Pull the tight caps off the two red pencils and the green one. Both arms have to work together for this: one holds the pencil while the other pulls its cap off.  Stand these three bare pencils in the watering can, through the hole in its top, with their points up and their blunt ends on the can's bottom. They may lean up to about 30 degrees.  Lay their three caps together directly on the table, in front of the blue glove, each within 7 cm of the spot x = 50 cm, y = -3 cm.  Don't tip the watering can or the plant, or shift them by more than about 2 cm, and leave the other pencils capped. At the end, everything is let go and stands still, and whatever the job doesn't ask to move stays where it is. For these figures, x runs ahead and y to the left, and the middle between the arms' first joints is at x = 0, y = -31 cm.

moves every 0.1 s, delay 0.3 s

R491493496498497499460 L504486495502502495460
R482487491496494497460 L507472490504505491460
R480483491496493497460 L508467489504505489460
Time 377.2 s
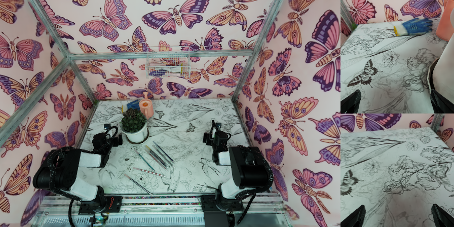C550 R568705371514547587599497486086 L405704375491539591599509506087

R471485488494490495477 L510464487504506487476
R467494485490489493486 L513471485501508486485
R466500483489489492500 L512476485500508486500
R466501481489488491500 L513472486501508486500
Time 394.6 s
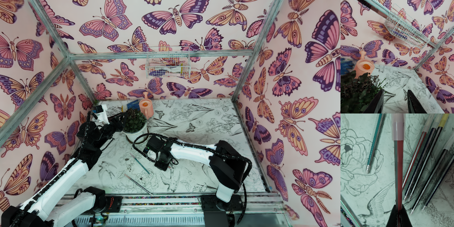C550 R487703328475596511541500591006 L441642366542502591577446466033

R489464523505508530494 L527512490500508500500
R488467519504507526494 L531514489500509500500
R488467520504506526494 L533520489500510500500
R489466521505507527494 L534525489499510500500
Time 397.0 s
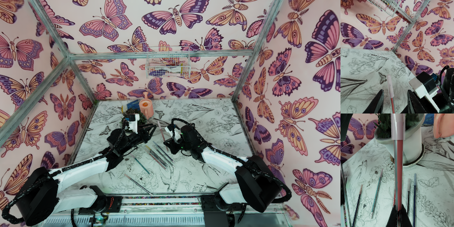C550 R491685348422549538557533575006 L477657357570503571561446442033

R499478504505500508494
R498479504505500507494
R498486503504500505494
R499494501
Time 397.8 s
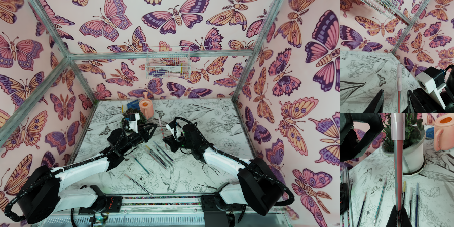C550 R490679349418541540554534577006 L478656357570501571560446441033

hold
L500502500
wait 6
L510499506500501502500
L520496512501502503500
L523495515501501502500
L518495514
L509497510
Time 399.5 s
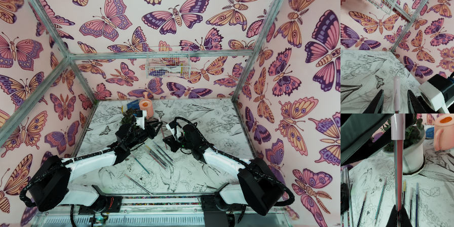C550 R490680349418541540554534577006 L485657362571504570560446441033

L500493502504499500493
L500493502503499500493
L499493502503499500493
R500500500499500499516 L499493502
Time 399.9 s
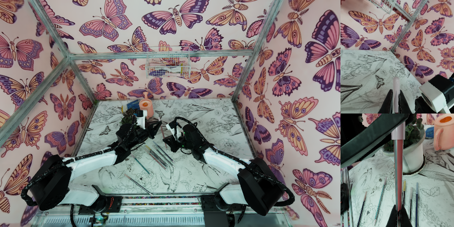C550 R490680349418541540555534577006 L485657362572504570561446441008

R499500500499500499516 L499494502
R499501500499500499513 L499494501
R499498501
R499497502
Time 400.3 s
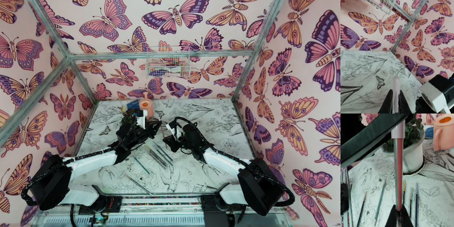C550 R491680349418542540555534576020 L485656363571503570561448440008

R498496502 L500502499
R496484508 L500502499
R495475513 L500502499
R494470516 L500502499
R496480513 L500502499
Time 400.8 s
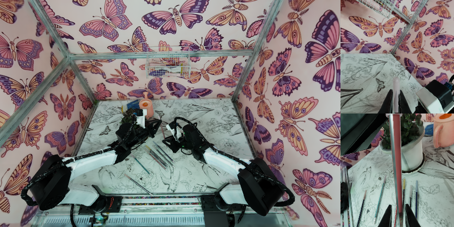C550 R491680349419543540555535576021 L485655363571502571561448440008

R498492508
R498498506497498498500 L500502499
R498497505498498498500 L500502499
R497496505
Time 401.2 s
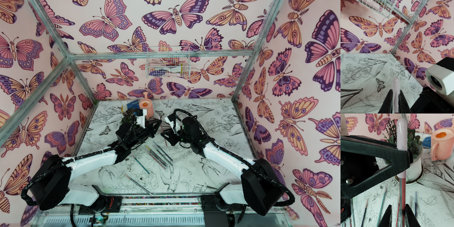C550 R489669354418539542556533576021 L485655363571502571561448440008

R497495503
R497496503
R497496503498497500500
R497497503499497500500 L500502499
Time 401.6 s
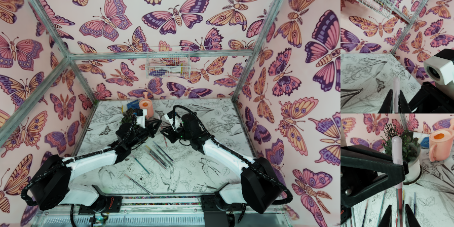C550 R489667356419541542556533576021 L485655363571502571561448440008

R497498503
R497500501
R497501500
R497501500
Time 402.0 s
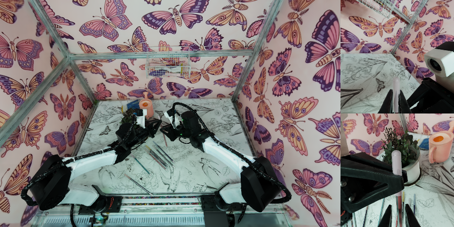C550 R489665357419541542556534576021 L485655363571502571561448440008

R497501500
R497501500
R497501500
R498501500
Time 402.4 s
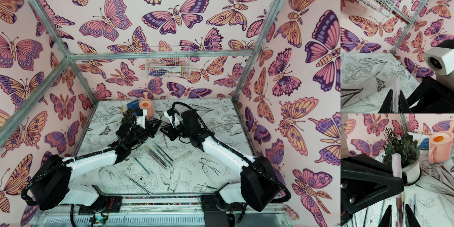C550 R489665357419541542556534575021 L485655363571502571561448440008

hold
hold
hold
hold
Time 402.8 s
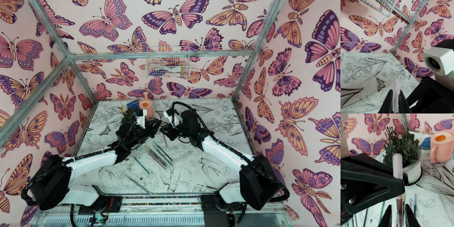C550 R488665357418542540555534576021 L485655363571502571561448440008

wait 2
R499502502
R497503503
R497502503500501500479
R498500502500501500479
R499497502501501501492
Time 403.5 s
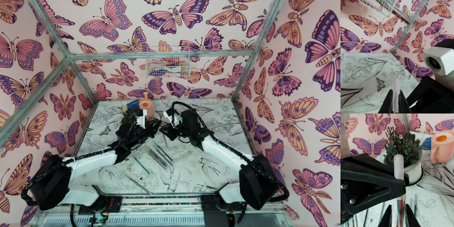C550 R488666357418542539554534577021 L485655363571502571561448440008

R500497503501502501495
R500497503501502501494
R499497503501502501494
R502509497496501498494 L496485503505498497493
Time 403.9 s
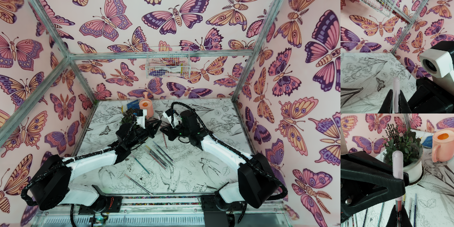C550 R487667357418542538554534577006 L485656363571502571561448440008

R504520492492501495494 L493472506508496494493
R504524491490501495494 L492467506510496493493
R506530488487500493494 L490458507512495491493
R507536485485500492494 L489451508514494490493
R508540483484500491494 L487445509515493489493
R509542482483500490494 L486442510516493488493
R509545481482500490494 L485438510517493487493
R510547479481500489494 L484435510518492487493
R510548478480500489494 L483432510519492486493
R511550477480500488494 L482429511519491485493
R511549478480500489494 L482429511519492486493
R511549478480500489494 L482429510519492486493
R510549478480500489494 L482429510519492485493
R510549478480500489494 L482430510519492486493
R511549478480500489494 L483430510519492486493
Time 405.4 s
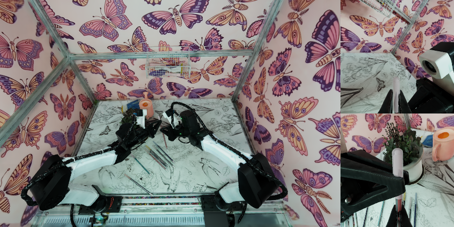C550 R487667357418543538553535577006 L485655363570502571561448441008

R511548478481500489494 L483430510519492486493
R512550477480500488494 L483428510520492485493
R513553475478500487494 L483429509520492485493
R514559473476500486494 L484434507519492486493
R515563471475500485494 L485439506518492486493
R515563471474500485494 L485440506517493487493
R515564471474500485494 L485441506517493487493
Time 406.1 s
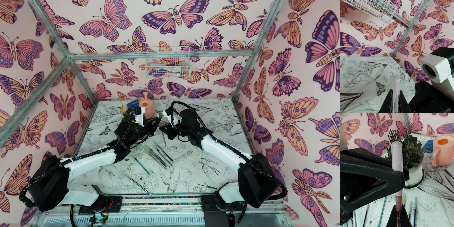C550 R486664358417539539553533578006 L484651364570499572561449440008

R515563471475500485494 L485442505517493487493
R515564471475500485494 L486443505517493487493
R516564471475500485494 L486444504517493487493
R516565471474500484494 L488447503516494488493
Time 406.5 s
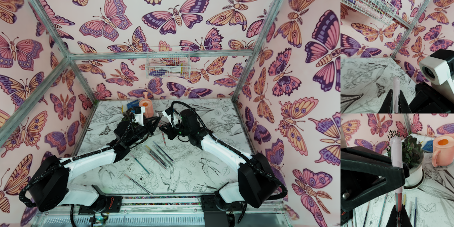C550 R486664358417539539553533578006 L484650365569498572561449440008

R510535482485500491494 L505496494504503498493
R503505493496499497494 L524555499489508511493
R499493499 L530576506482509516493
R497490502504499502494 L526568504483508515493
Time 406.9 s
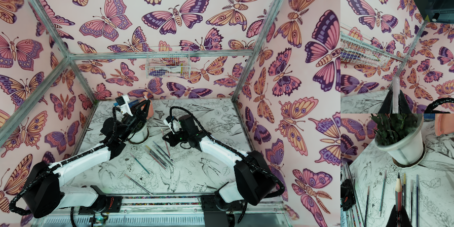C550 R491683351424560527559544568006 L472616366552459575558453433008

R496488503505499503494 L517545502488506511493
R496488503505499503494 L509523500492504506493
R497488504505499503494 L504514501495502504493
R497490504504500502494 L502510501496501503493
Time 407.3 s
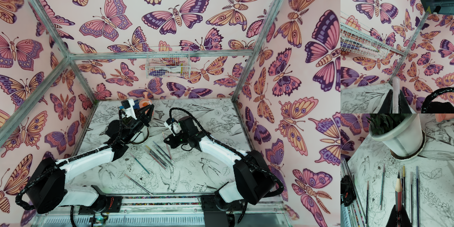C550 R491684349425561525559544567006 L479632367560473575559452436008

R498493503503500502494 L501506501
R498495502 L499502501
R499497502
R500498501 L498497500
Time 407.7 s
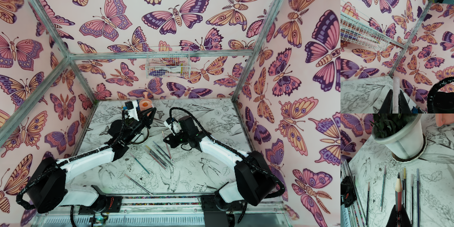C550 R491682350424559527558544568006 L480636367563479575560451436008

L498496500
L498497500
L498496500
L499496500
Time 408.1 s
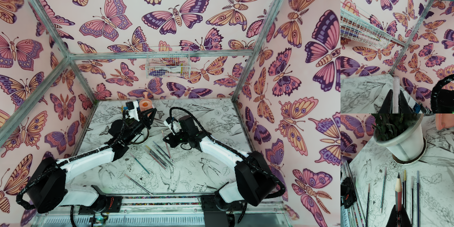C550 R491681350424558528558543569006 L480636367563480575560451437008

L499496500
L499497500
L484497500497499502493
L469497499494500504493
L458497498491501507493
R496494513504501501494 L457504501488502509493
R491488526509502503494 L464516504485504511493
R487483538513503504494 L468522508482506512493
R491492533510503503494 L481516504486506509493
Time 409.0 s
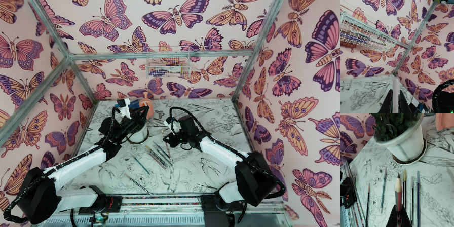C550 R490679351423557529558542570006 L465632368561486578565451441008

R492495534510503502494 L481512504488506509493
R491494537511504502494 L478511507488507509493
R489489545514505503494 L469511513488506511493
R492492537511504503494 L477509511490505508493
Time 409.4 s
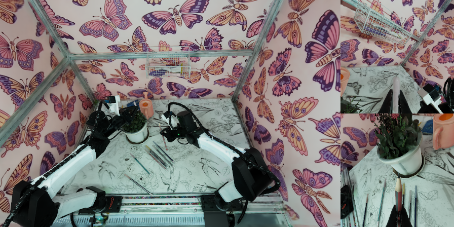C550 R486674359421550534556538574006 L457638371562501578568448447008

R493492537511504503494 L481516510488506509493
R493491540512504503494 L479521511487507510493
R490489546514505504494 L470519516486506511493
R493494538511505503494 L475515512489505509493
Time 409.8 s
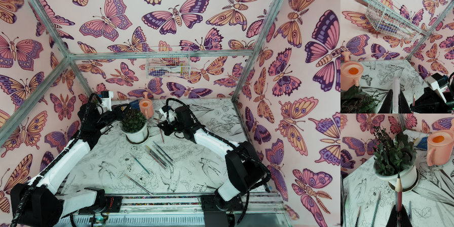C550 R483669368420543542556531576006 L447639375562513577571449452008

R493494537511505503494 L478516509488506508493
R493491540512505503494 L477519509487506509493
R491488547514505504494 L469519515486505510493
R495494538511505503494 L476517510489504508493
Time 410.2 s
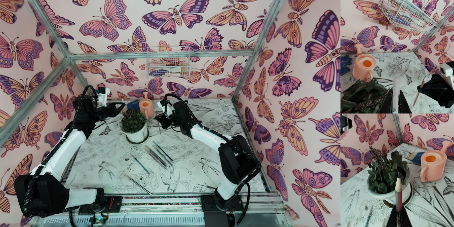C550 R479665379419534548557525578006 L437643381561527574575450457008

R495495537511505503494 L479522507488505508493
R493494539512505503494 L480527506487506508493
R490489547514506504494 L473528512486505509493
R494495538511505503494 L479524507488504506493
